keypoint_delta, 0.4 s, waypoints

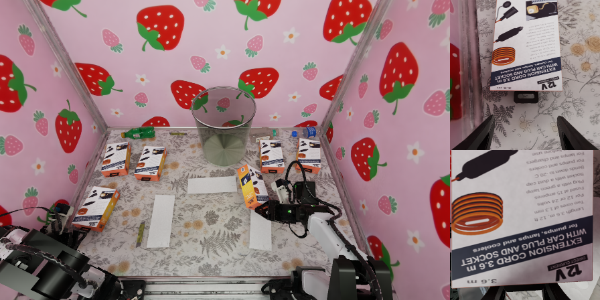R 133 781 354, -72 62 33, 68 72 14, 38. L -533 808 284, 10 82 57, 99 0 -16, 72. Camera 885, 0 77 63, 100 0 0

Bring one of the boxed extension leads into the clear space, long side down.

R393526495467396430405401427 L500500500504500499496500501
